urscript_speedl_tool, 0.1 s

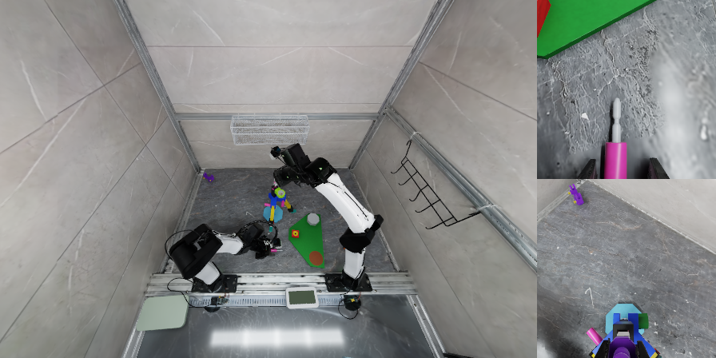R 40 541 479, -43 71 56, 79 0 61, 19. L 22 896 266, 69 72 -2, 0 -2 -100, 35. Camera 910, 0 76 65, 100 0 0

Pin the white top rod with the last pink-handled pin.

speedl(in_tool([0.000, 0.000, 0.000, 0.00, 0.00, 0.00]), a=5) # right
rq_move(255) # right
speedl(in_tool([-0.002, 0.007, -0.003, -0.03, -0.02, 0.00]), a=5) # left
rq_move(163) # left
